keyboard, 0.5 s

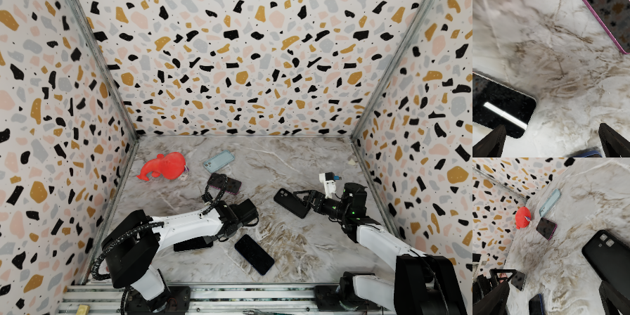R 245 752 441, -72 36 59, 60 76 25, 94. L -61 807 364, -22 86 46, 84 -8 54, 94. Camera 893, 1 77 64, 100 -1 0

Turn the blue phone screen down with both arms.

R> a23 r9 s12 k8 q6 j10 L> d53 f4 s27 k7 q3 l6
